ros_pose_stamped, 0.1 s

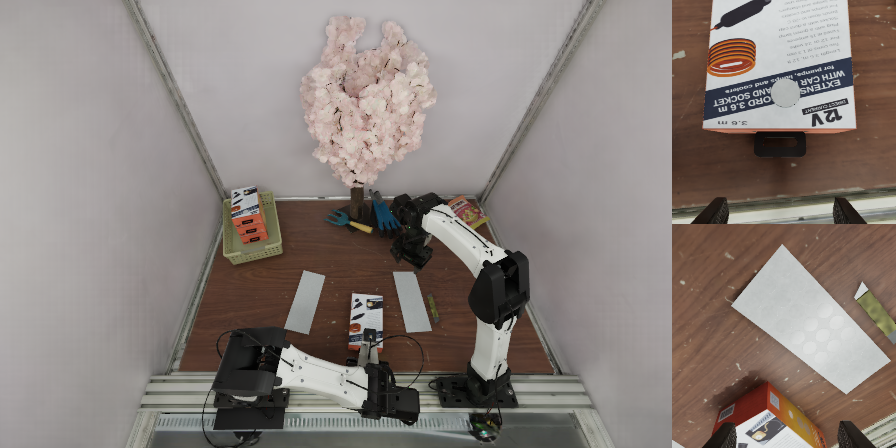R 321 -148 151, -7 -2 -100, -67 -74 6, 59. L 60 -6 72, 58 -6 -82, -11 -99 -1, 59. Camera -120 59 887, 64 2 -77, 0 -100 -2
right_pose: {position: {x: 0.3214, y: -0.1482, z: 0.1507}, orientation: {x: 0.932, y: -0.361, z: -0.028, w: 0.020}}
right_gripper: {position: 0.0592}
left_pose: {position: {x: 0.0603, y: -0.0060, z: 0.0720}, orientation: {x: 0.951, y: -0.054, z: 0.303, w: 0.012}}
left_gripper: {position: 0.0593}

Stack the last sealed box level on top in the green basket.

right_pose: {position: {x: 0.3214, y: -0.1482, z: 0.1507}, orientation: {x: 0.932, y: -0.360, z: -0.029, w: 0.020}}
right_gripper: {position: 0.0597}
left_pose: {position: {x: 0.0610, y: -0.0048, z: 0.0704}, orientation: {x: 0.952, y: -0.055, z: 0.303, w: 0.008}}
left_gripper: {position: 0.0605}
